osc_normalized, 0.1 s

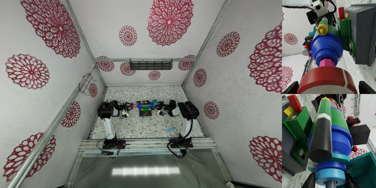R 356 -99 104, 28 96 -6, 20 1 98, 39. L 347 157 102, 13 -99 0, 19 2 -98, 83. Camera -137 65 878, 65 -1 -76, -2 -100 0

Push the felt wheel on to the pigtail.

[0.000, 0.000, 0.000, 0.000, 0.000, 0.000, 1.00, 0.000, 0.000, 0.000, -0.003, 0.005, 0.001, -0.77]
